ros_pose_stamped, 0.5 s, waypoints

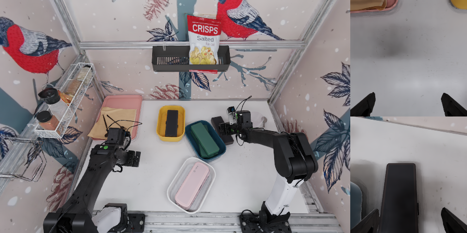R 482 -224 68, 71 17 -68, 24 -97 0, 87. L 240 297 127, 35 -3 -94, -9 -100 -1, 92. Camera -120 63 881, 64 2 -77, 1 -100 -1
right_pose: {position: {x: 0.4817, y: -0.2237, z: 0.0678}, orientation: {x: -0.911, y: -0.110, z: -0.395, w: 0.047}}
right_gripper: {position: 0.0868}
left_pose: {position: {x: 0.2404, y: 0.2972, z: 0.1271}, orientation: {x: 0.983, y: -0.046, z: 0.179, w: 0.005}}
left_gripper: {position: 0.0923}

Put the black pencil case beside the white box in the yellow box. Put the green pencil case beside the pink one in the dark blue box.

right_pose: {position: {x: 0.4799, y: -0.2241, z: 0.0405}, orientation: {x: -0.912, y: -0.104, z: -0.396, w: 0.041}}
right_gripper: {position: 0.0861}
left_pose: {position: {x: 0.2367, y: 0.2966, z: 0.1273}, orientation: {x: 0.983, y: -0.046, z: 0.179, w: 0.009}}
left_gripper: {position: 0.0924}
